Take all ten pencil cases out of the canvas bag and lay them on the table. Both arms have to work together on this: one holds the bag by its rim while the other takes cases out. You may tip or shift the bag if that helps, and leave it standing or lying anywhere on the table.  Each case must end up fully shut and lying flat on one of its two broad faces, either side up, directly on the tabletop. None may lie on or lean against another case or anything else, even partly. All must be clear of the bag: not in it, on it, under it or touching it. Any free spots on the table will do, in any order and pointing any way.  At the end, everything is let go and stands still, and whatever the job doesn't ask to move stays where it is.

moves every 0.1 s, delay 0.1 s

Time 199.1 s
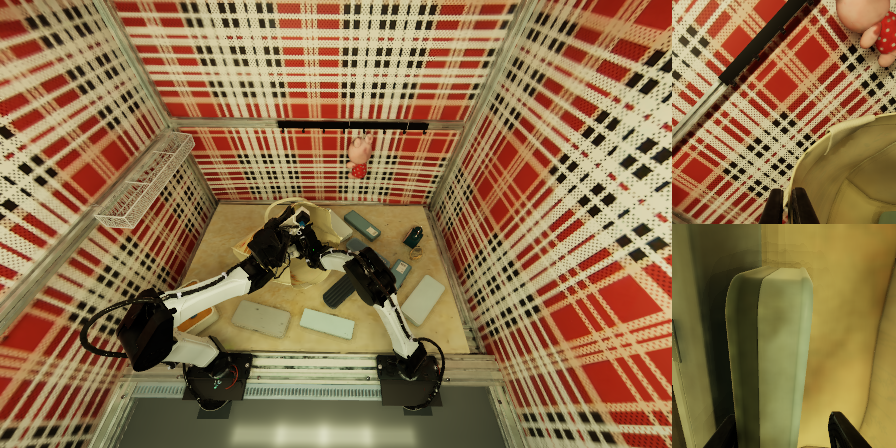C551 R453707395435547560469412535048 L466642381514493599571571495005

L506507499498502501496
L506507499498502501496
L506507499498502501496
R496501503501500501500 L506508499498502501496
R493503506502500503500 L506507499498502501496
R490504509504501504494 L506508499498502501496
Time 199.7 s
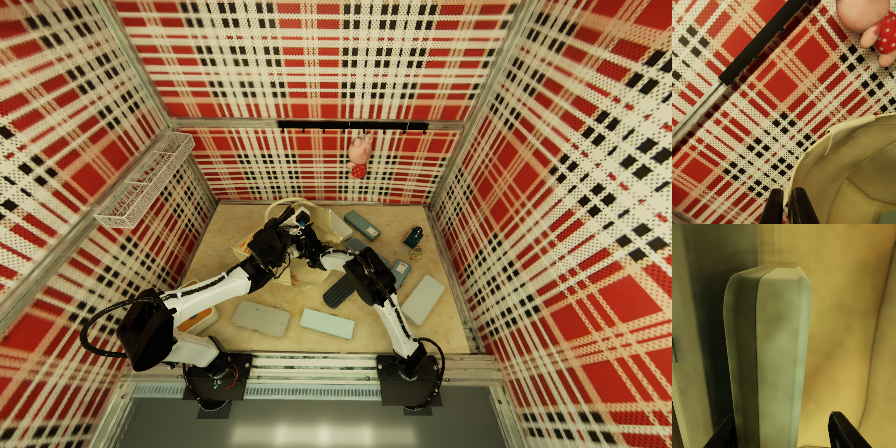C551 R453707395435546561470411535048 L466642381514493599571571495005

R488507511504501505494 L506508499498502501496
R490513508503500503500 L506507499498502501496
R494519504 L506507499498502501496
R497521501499500499494 L506508499498502501496
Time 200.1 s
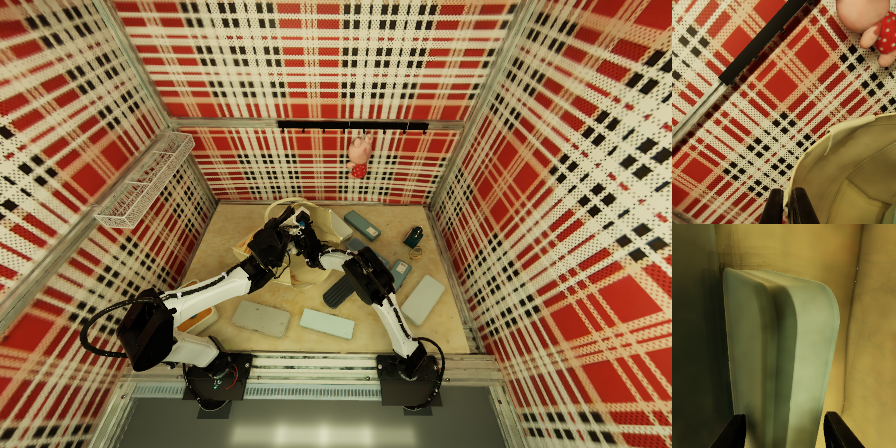C551 R450704397433539563475408530043 L466642381514493599571571495005

R498521500499500499494 L506508499498502501496
R498523499499500498491 L506508499498502501496
R499525499499500498493 L506508499498502501496
R499525499499500498462 L506507499498502501496
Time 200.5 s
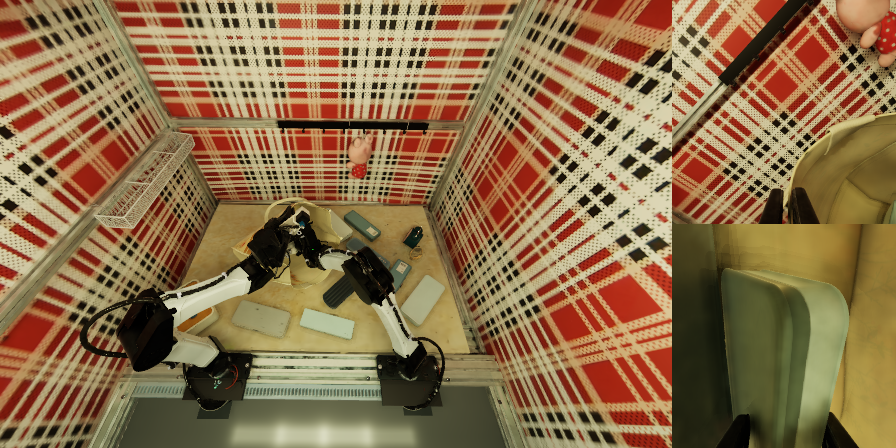C551 R450704397433538563475408530038 L466642381514493599571571495005

R499525499499500498462 L506508499498502501496
R499525499499500498463 L506508499498502501496
R499525499 L506507499498502501496
R499524499 L506508499498503501496
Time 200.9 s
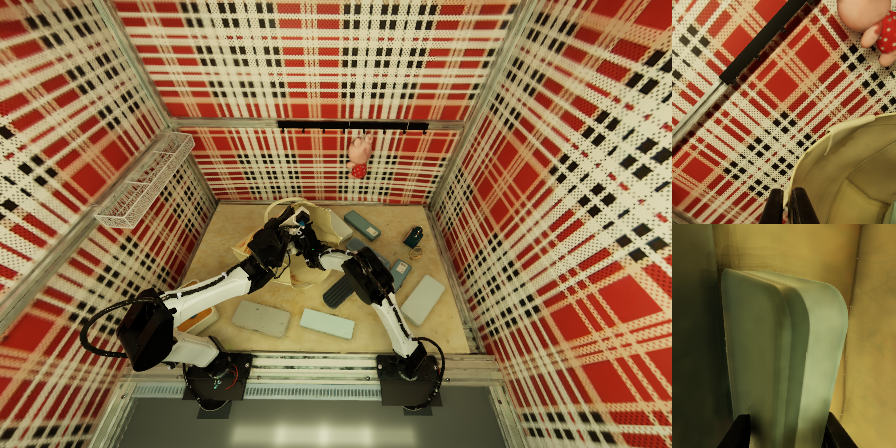C551 R450704397432538563476408530037 L466642381514493599571570495005

R508520492500496496490 L507507499498503501496
R517516484501492495490 L507508498498503501496
R525511473501487493490 L507508498498503501496
R529501467502483491466 L507508498498503501496
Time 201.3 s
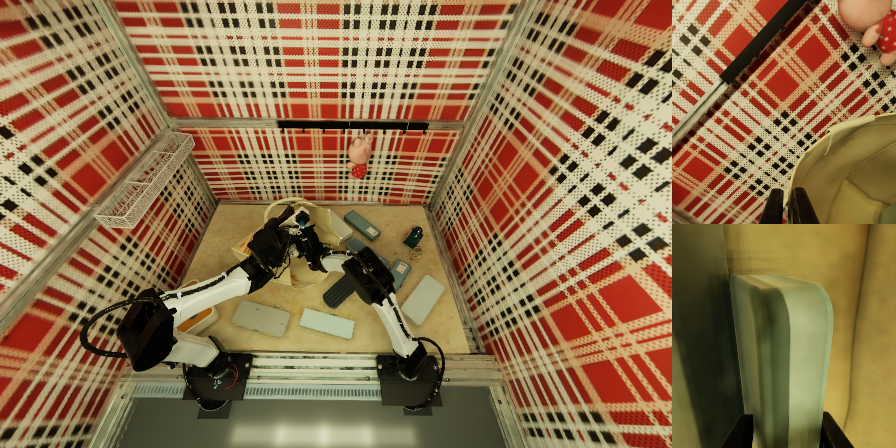C551 R452706395430537561476407529033 L466642381514493599571570495005

R527494466503482491469 L507508499498503501496
R525494462501483490469 L507508499498503501496
R524495459499484489470 L507507498498503501496
R526496455498485488490 L507508499498503501496
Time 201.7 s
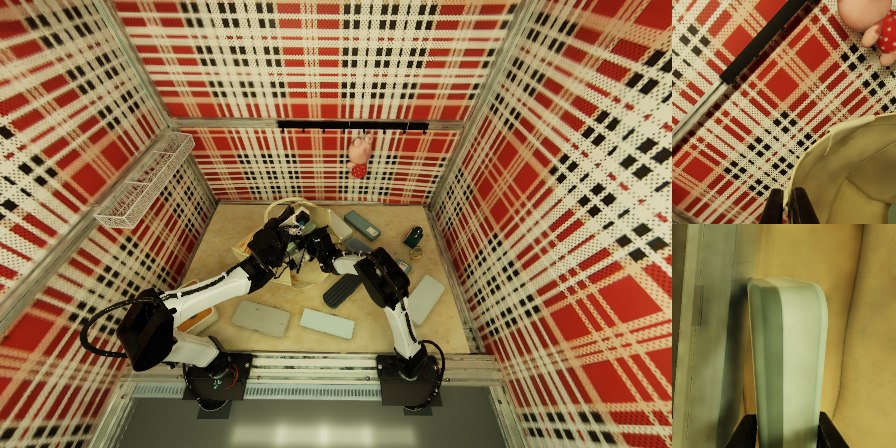C551 R461702387424539553468408522031 L466642381514493599571571495005

R521501464497488489490 L507508499498503501496
R522499466497490490490 L507508499498503501496
R524497465498492490490 L507508499498503501496
R529494460498492489490 L506508499498502501496
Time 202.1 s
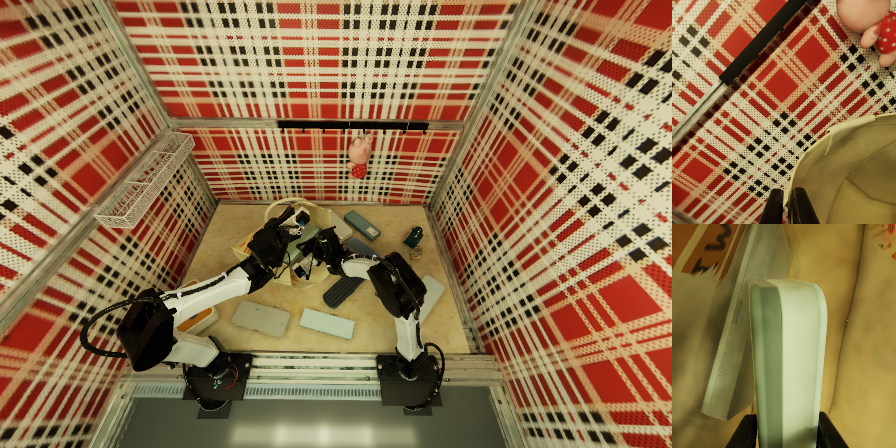C551 R468699377422545544460411520030 L466642381514493599571571495005

R523493468499494492490 L506508499498502501496
R521490469499495492490 L506508499498502501496
R523493467498497492490 L506508499498502501496
R526495462496498491490 L506508499498502501496
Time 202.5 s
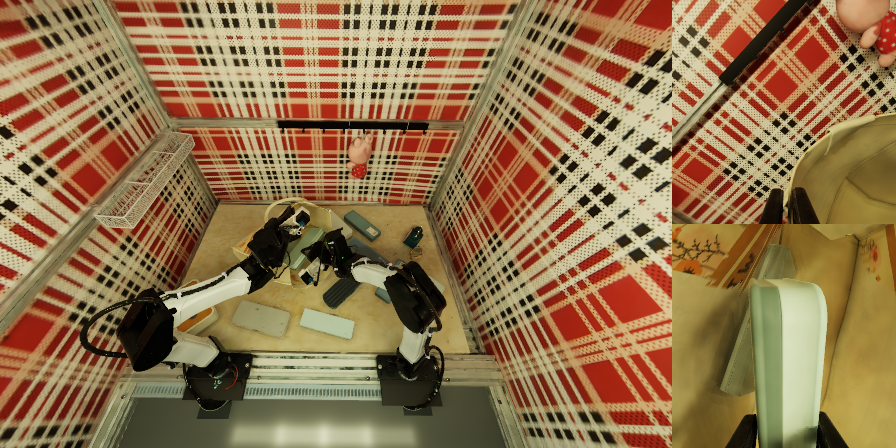C551 R474694368423548542455413517030 L466642381514493599571571495005

R522495468497499492490 L506508499498502501496
R526488464498502491490 L506507499498502501496
R532484456497505490490 L506508499498502501496
R527491461497505490490 L506508499498502501496
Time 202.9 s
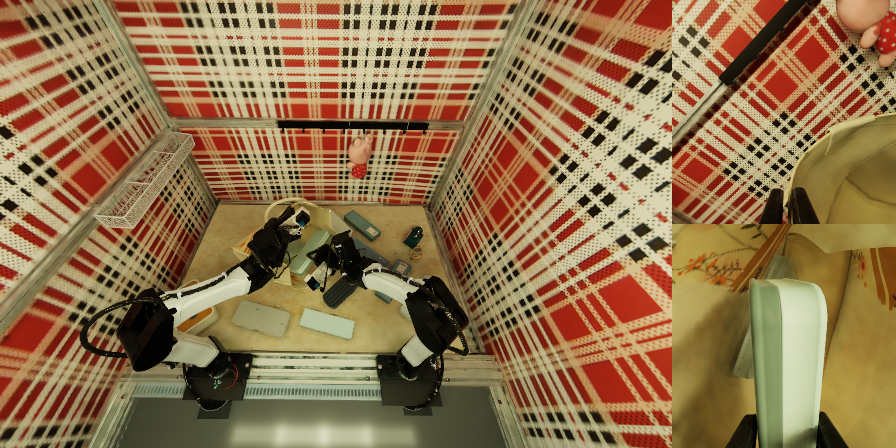C551 R481687360425551542452414518030 L466642381514493599571571495005

R517498475497503492490 L506508499498502501496
R510514490495503493490 L506508499498502501496
R507524495493502492490 L506508499498502501496
R505521495494501493490 L506508499498502501496
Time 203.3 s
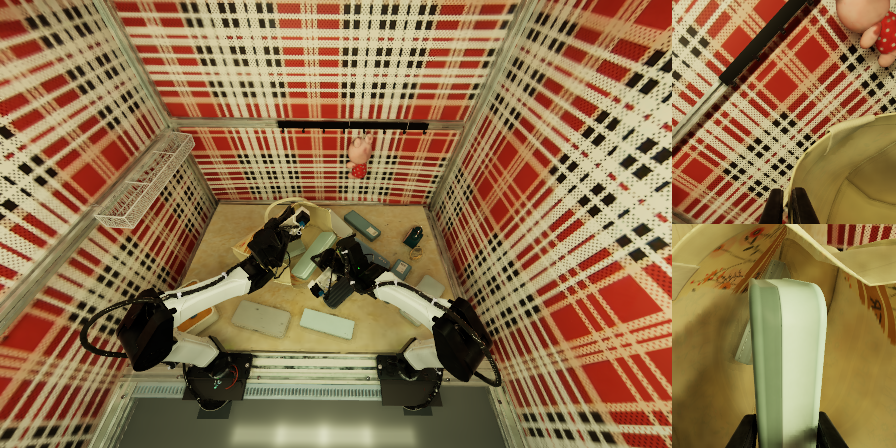C551 R485680353427551545451415517030 L466642381514493599571571495005

R504519495495501494490 L506508499498502501496
R503514495496500496490 L506508499498502501496
R502508496498500497490 L506508499498502501496
R501504497 L506508499498502501496
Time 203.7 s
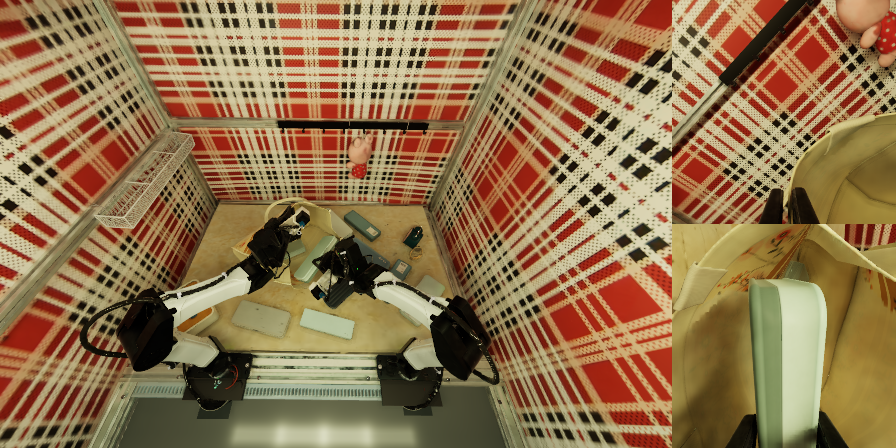C551 R487684352430556544447418521030 L466642381514493599571571495005

R500502499 L506508499498502501496
L506508499498502501496
L506508499498502501496
L506507499498502501496
R511485486500502500490 L506507499498502501496
R523471471499504500490 L506508499498502501496
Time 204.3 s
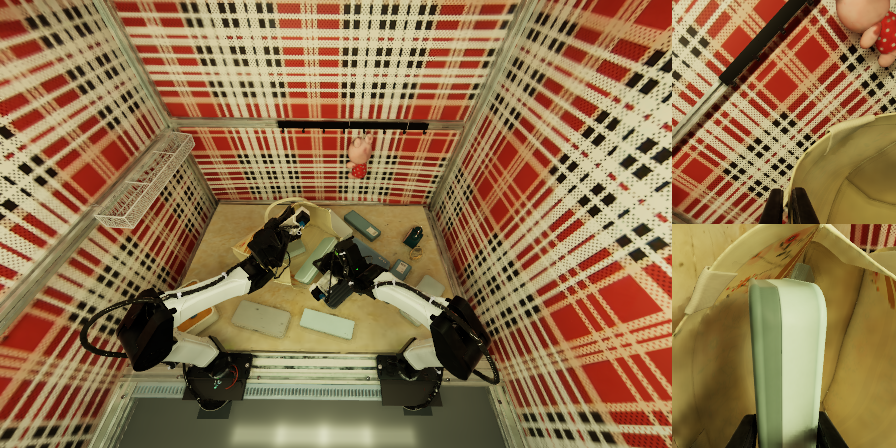C551 R487685351431558543446419522030 L466642381514493599571571495005

R535464473499508500490 L506508499498502501496
R541463484499511501490 L506507499498502501496
R545475497497514498490 L506508499498502501496
R534491501495511497490 L506508499498502501496
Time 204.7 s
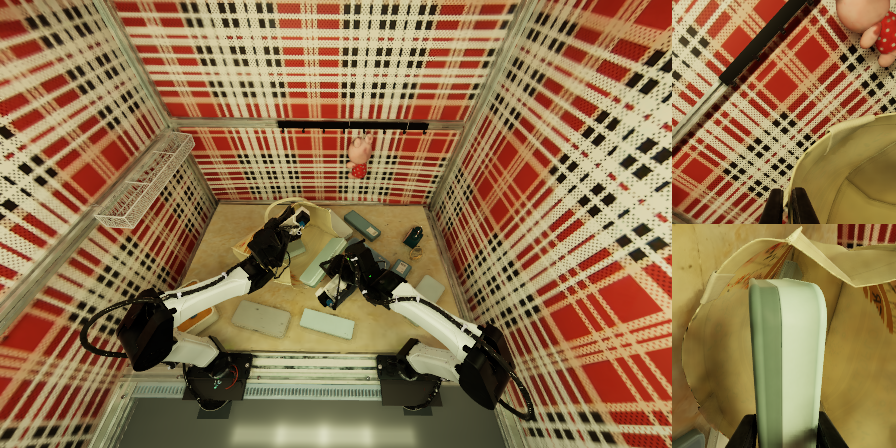C551 R495675344433556548448418524030 L466642381514493599571571495005

R533492511495511497490 L506508499498502501496
R533487518497512499490 L506507499498502501496
R538482526499514500490 L506508499498502501496
R528482519500510501490 L506508499498502501496
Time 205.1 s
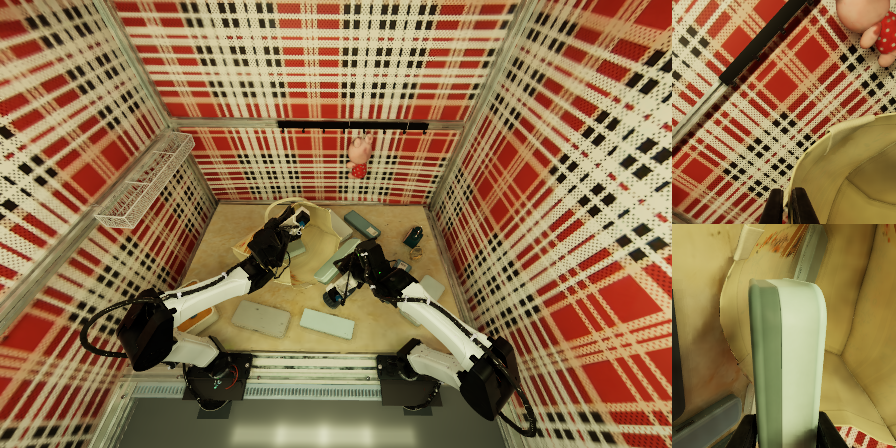C551 R507676347443563552448423536030 L466642381514493599571571495005

R525484520500508501490 L506508499498502501496
R526487523499508501490 L506508499498502501496
R530488529499510501490 L506508499498502501496
R523489523500507500490 L506508499498502501496
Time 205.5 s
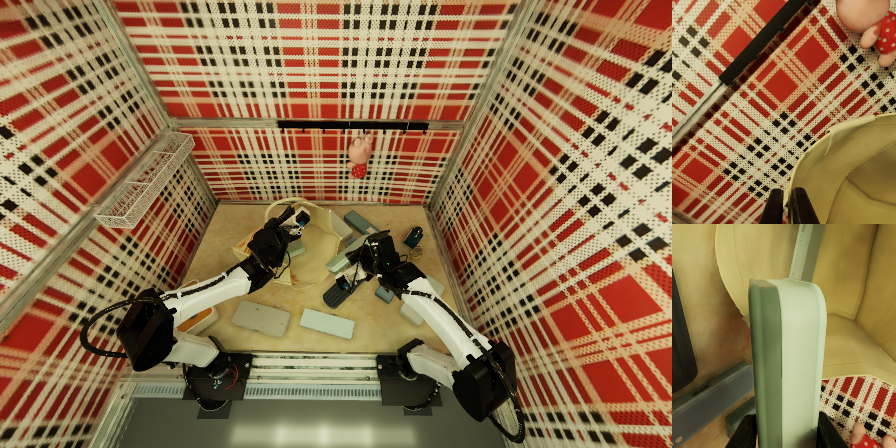C551 R517675355451565558453424545030 L466642381514493599571571495005

R521490522501506500490 L506508499498502501496
R522490525501506500490 L506508499498502501496
R526491532500508501490 L506507499498502501496
R521490527501507501490 L506508499498502501496
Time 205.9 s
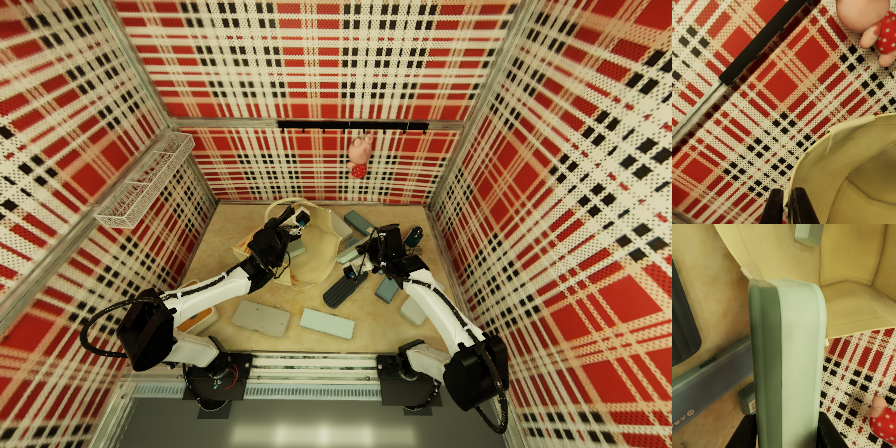C551 R525676362458568561458426553030 L466642381514493599571571495005

R519490527501506501490 L506508499498502501496
R519491529502506501490 L506508499498502501496
R523491536502508501490 L506508499498502501496
R520491530502507501490 L506508499498502501496
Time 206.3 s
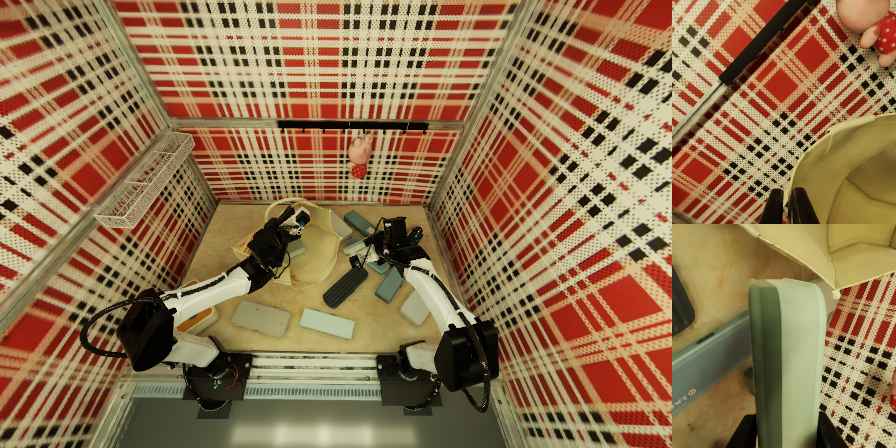C551 R533678371465570562463429559030 L466642381514493599571571495005

R518491532503506501490 L506508499498502501496
R519490536504507501490 L506507499498502501496
R523492543504509501490 L506508499498502501496
R519491535505508501490 L506508499498502501496
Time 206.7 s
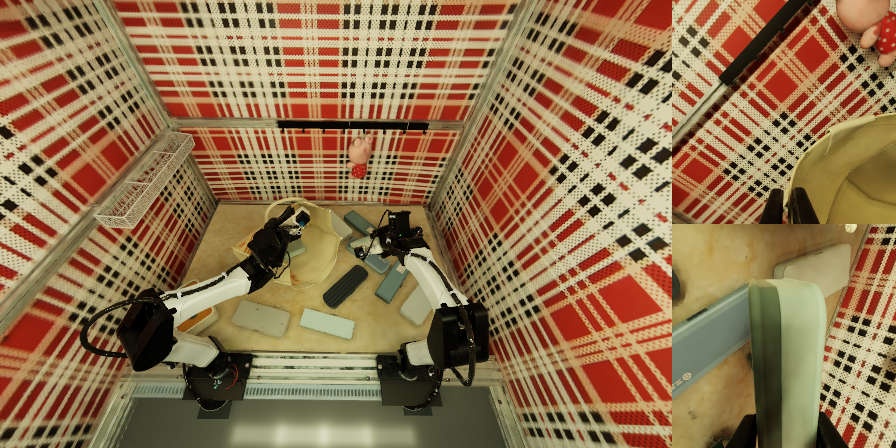C551 R539681379470572562467431564030 L466642381514493599571571495005

R518492536505508502490 L506508499498502501496
R518492538505509502490 L506508499498502501496
R522494547505510502490 L506508499498502501496
R518493538505509502490 L506508499498502501496
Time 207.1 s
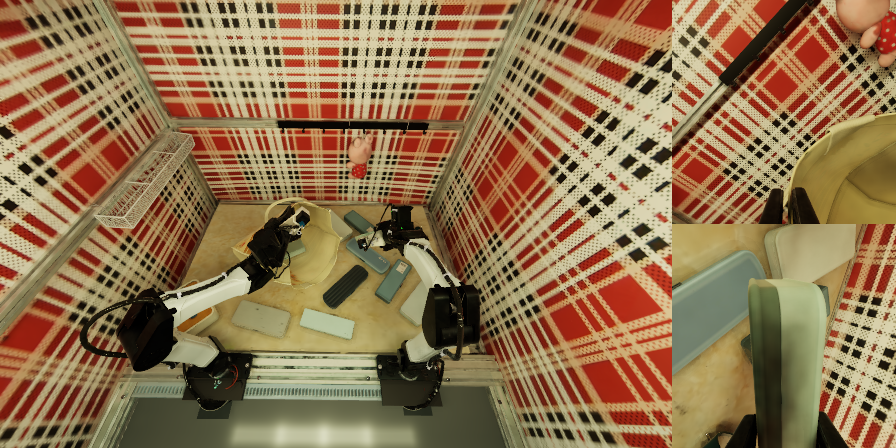C551 R544684389475573563472432568030 L466642381514493599571571495005

R518494538505509502490 L506507499498502501496
R518494539505509503490 L506508499498502501496
R521496547505510503490 L506508499498502501496
R519496539505508502490 L506508499498502501496
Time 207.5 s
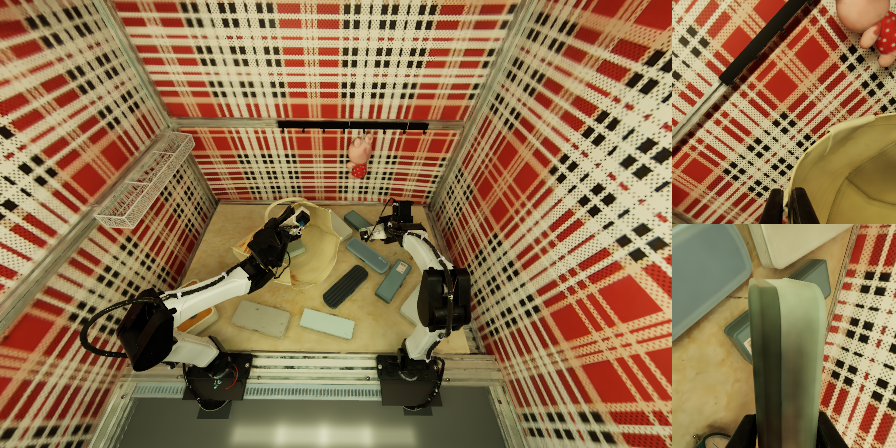C551 R549688399479573565478432570030 L466642381514492599571571495005

R518498537505508502490 L506508499498502501496
R518498538506509502490 L506508499498502501496
R521499546506510503490 L506507499498502501496
R519496538506508502490 L506508499498502501496
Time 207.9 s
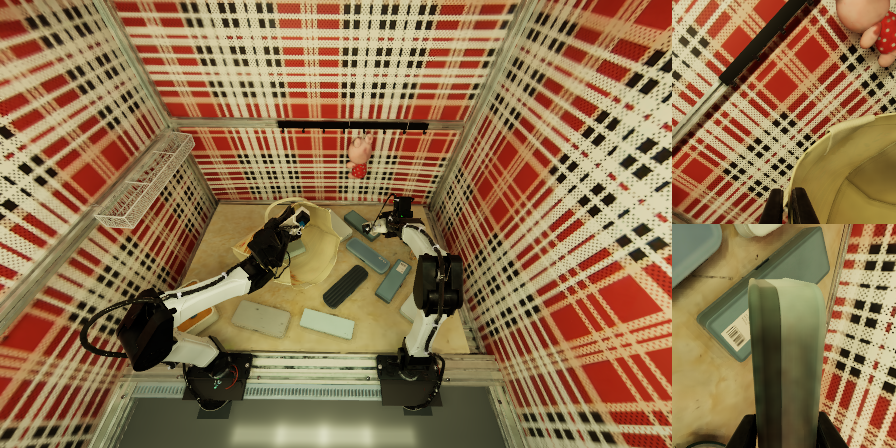C551 R553692409483573566484432572030 L466642381514492599571571495005

R521498538506509502490 L506508499498502501496
R522498538506509502490 L506508499498502501496
R524500545507510503490 L506508499498502501496
R521499537506508503490 L506508499498502501496
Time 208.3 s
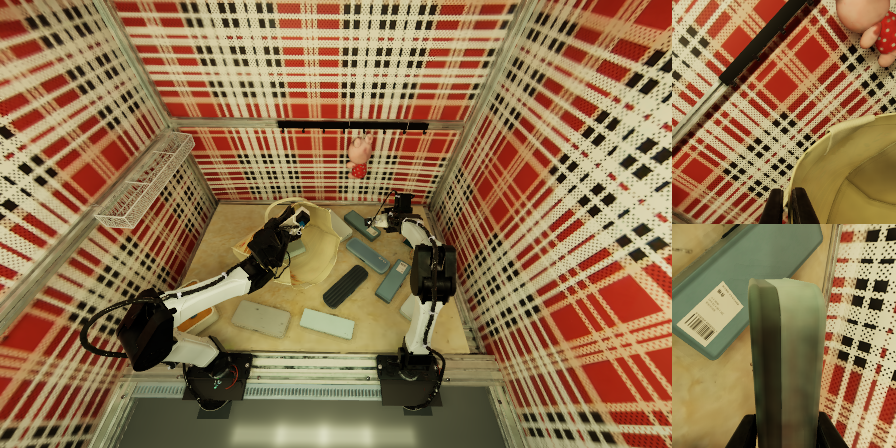C551 R558696419487572568491431572030 L466642381514492599571571495005

R522502535505509502490 L506508499498502501496
R523503536505509502490 L506508499498502501496
R525504543506510502490 L506508499498502501496
R521503532506508502490 L506508499498502501496
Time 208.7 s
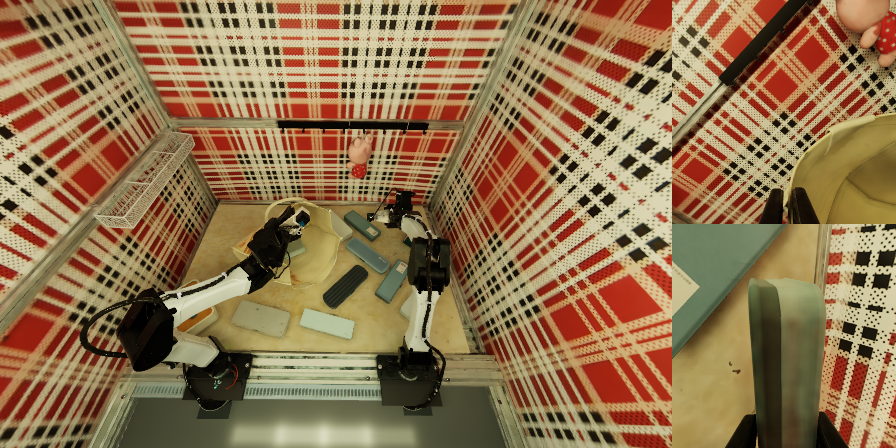C551 R563701428490571570497430571030 L466642381515492599571571495005

R521506528505508502490 L506508499498502501496
R520506527505507502490 L506507499498502501496
R518508529506507502490 L506507499498502501496
R518512525506506501490 L506508499498502501496
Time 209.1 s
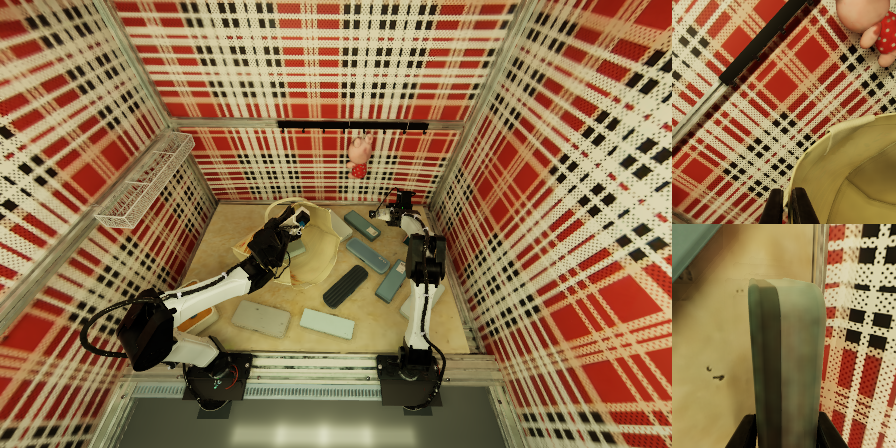C551 R567707436494571571503429571030 L466642381515492599571571495005

R514507516505505501490 L506508499498502501496
R511501511504503501490 L506508499498502501496
R510501507502503501514 L506508499498502501496
R509501506501502501506 L506507499498502501496
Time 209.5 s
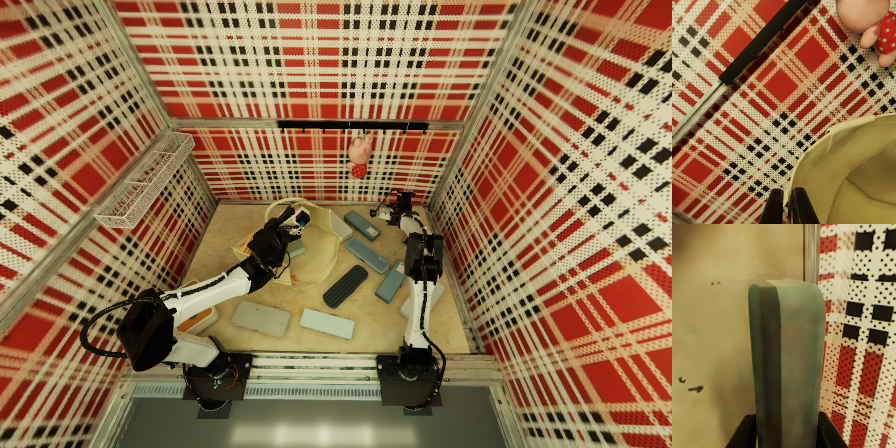C551 R569709439496568573505427568030 L466642381515492599571571495005

R509501506501502501505 L506507499498502501496
R509499506 L506508499498502501496
R507497504 L506508499498502501496
R504496503 L506508499498502501496
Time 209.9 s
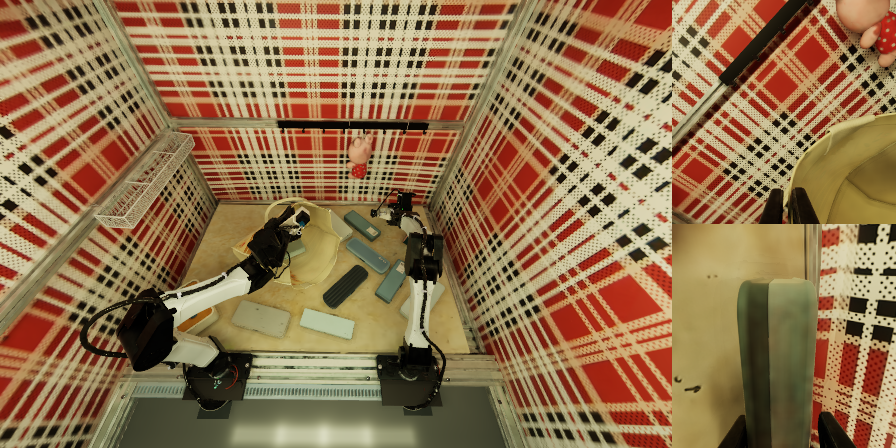C551 R570711440496568573506427568036 L466642381515492599571571495005

R501497502 L506508499498502501496
R498510500501500500531 L506508499498502501496
R498524497500500500531 L506508499498502501496
R490519485499497501519 L506507499498502501496
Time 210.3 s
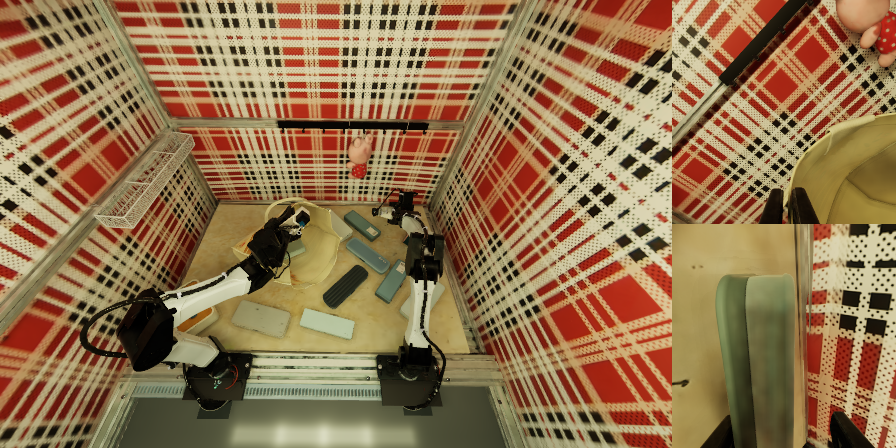C551 R572709441497566575507426566058 L466642381515492599571571495005

R481512472497493502500 L506508499498502501496
R478499470497492503500 L506508499498502501496
R474471473501490504500 L506508499498502501496
R500500500500500500500 L506508499498502501496
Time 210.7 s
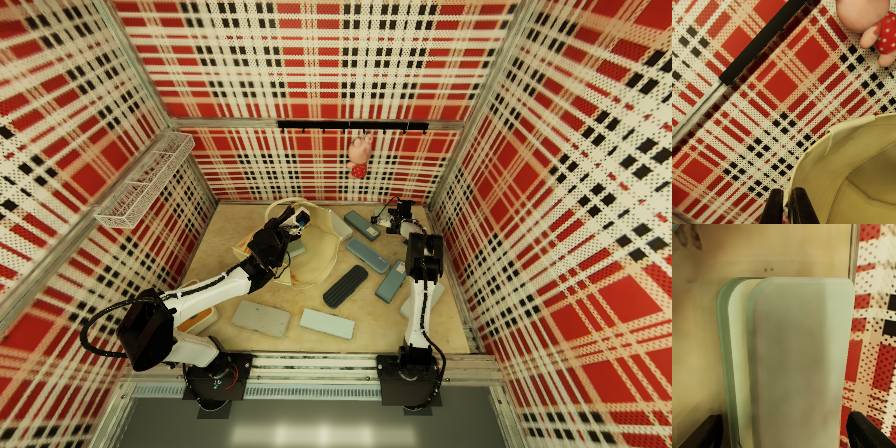C551 R571719436495570571507429570069 L466642381515492599571571495005

R500500500500500500500 L506508499498502501496
R504500510 L506507499498502501496
R500506500 L506508499498502501496
R499506497 L506507499498502501496
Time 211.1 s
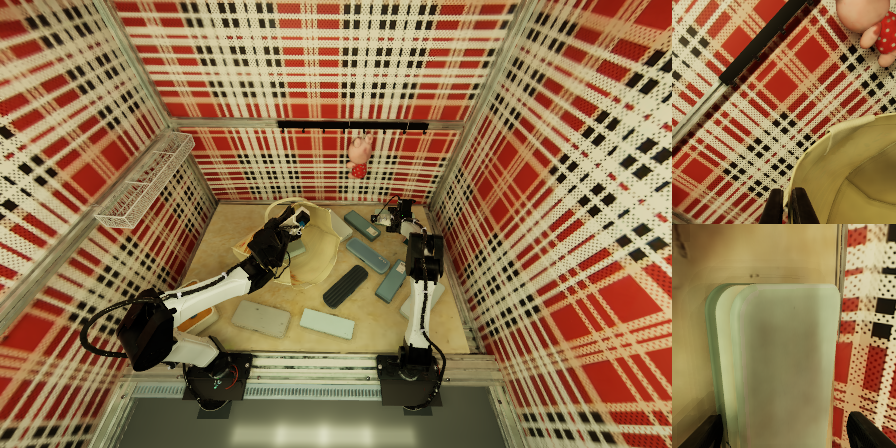C551 R570717437494569572507428569069 L466642381515492599571571495005

R499505497 L506508499498502501496
R499505497 L506508499498502501496
R499503492 L506508499498502501496
R498500487 L506507499498502501496
R492493481498498500500 L506508499498502501496
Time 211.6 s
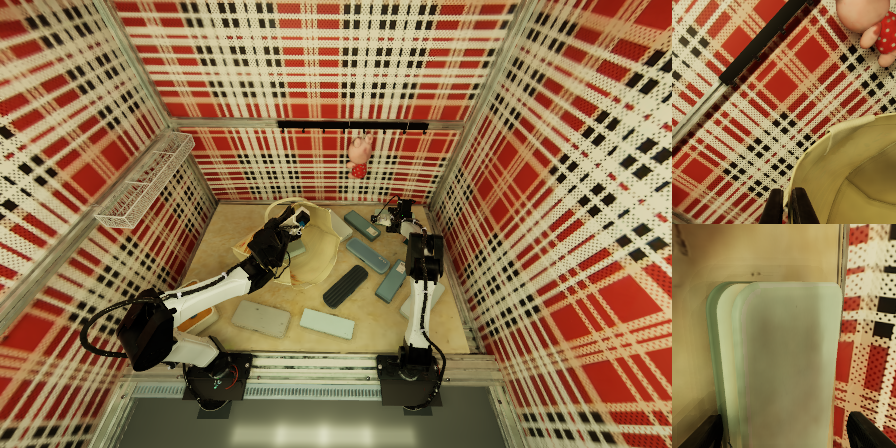C551 R570718436494569572507428570069 L466642381515492599571571495005

R486479477499496501500 L506507499498502501496
R475467467497491503500 L506508499498502501496
R464454460498487505500 L506508499498502501496
R457449460499484506500 L506507499498502501496
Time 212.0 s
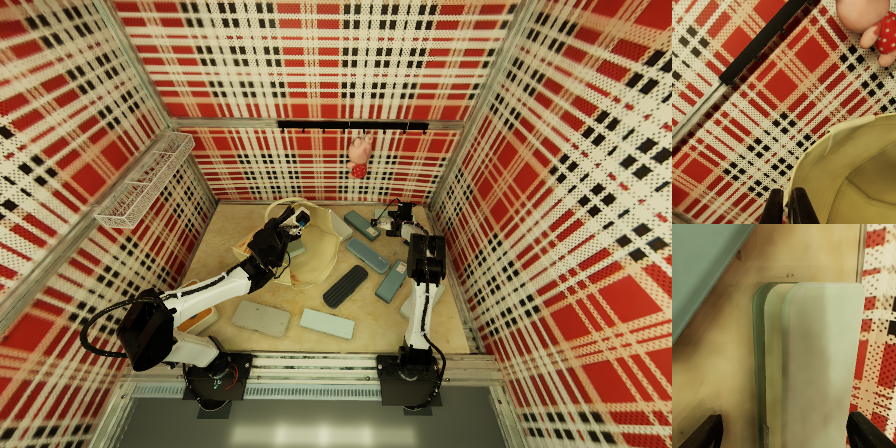C551 R569717430493572569507431572069 L466642381515492599571571495005

R455452461500483506500 L506507499498502501496
R457462462499483506500 L506508499498502501496
R470480469498487504500 L506508499498502501496
R471485467497487504500 L506507499498502501496
